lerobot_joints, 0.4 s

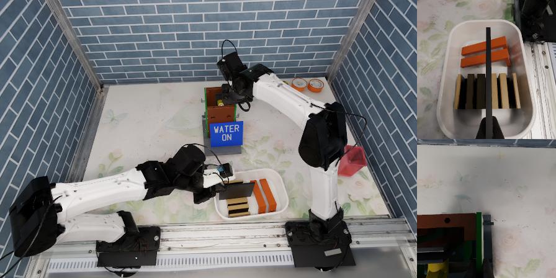R joints 34 117 110 -52 17 27, 453 -64 191, 57 2 -82, 3 -100 -1, 5. L joints -60 65 36 -15 18 18, 115 2 135, 6 -74 -67, -100 -8 -1, 5. Camera -179 35 836, 57 0 -82, -3 -100 -2
{"right_j1.pos": 34.5, "right_j2.pos": 117.1, "right_j3.pos": 110.2, "right_j4.pos": -52.0, "right_j5.pos": 17.5, "right_j6.pos": 27.0, "right_grip.pos": 5, "left_j1.pos": -59.6, "left_j2.pos": 65.1, "left_j3.pos": 36.1, "left_j4.pos": -15.0, "left_j5.pos": 18.4, "left_j6.pos": 17.5, "left_grip.pos": 5}

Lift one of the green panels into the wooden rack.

{"right_j1.pos": 34.4, "right_j2.pos": 118.8, "right_j3.pos": 115.7, "right_j4.pos": -56.9, "right_j5.pos": 17.3, "right_j6.pos": 27.0, "right_grip.pos": 0, "left_j1.pos": -59.6, "left_j2.pos": 65.2, "left_j3.pos": 36.0, "left_j4.pos": -14.7, "left_j5.pos": 18.4, "left_j6.pos": 17.4, "left_grip.pos": 0}
